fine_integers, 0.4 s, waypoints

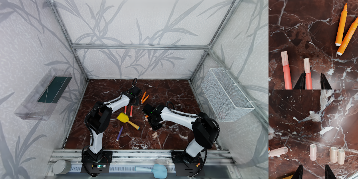R 196 -90 52, 0 1 -100, -88 -47 0, 38. L 406 63 74, 48 -8 -88, -15 -99 1, 26. Camera -112 59 884, 63 0 -78, 0 -100 1
19612,-9046,5224,-26847,16198,54,3776,40609,6287,7382,29917,-2260,7693,2603

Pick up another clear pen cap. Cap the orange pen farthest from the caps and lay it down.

19619,-9039,5225,-26838,16213,54,3780,43845,719,8132,29124,-4580,8205,2580
